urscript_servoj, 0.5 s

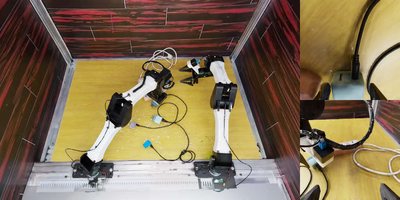R joints -5 156 143 -85 -76 -97, 505 -177 115, 3 97 -24, 100 -4 -2, 81. L joints -41 146 134 -73 1 1, 387 -28 31, 6 -5 -100, -67 -74 0, 54. Camera -143 12 951, 50 0 -86, -1 -100 -1
servoj([-0.0829, 2.7155, 2.4909, -1.4850, -1.3264, -1.6987]) # right
rq_move(32) # right
servoj([-0.7115, 2.5418, 2.3345, -1.2701, 0.0134, 0.0248]) # left
rq_move(107) # left

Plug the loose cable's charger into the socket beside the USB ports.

servoj([-0.0829, 2.7155, 2.4909, -1.4778, -1.3263, -1.6936]) # right
rq_move(28) # right
servoj([-0.7087, 2.5647, 2.3390, -1.2730, 0.0087, 0.0278]) # left
rq_move(109) # left
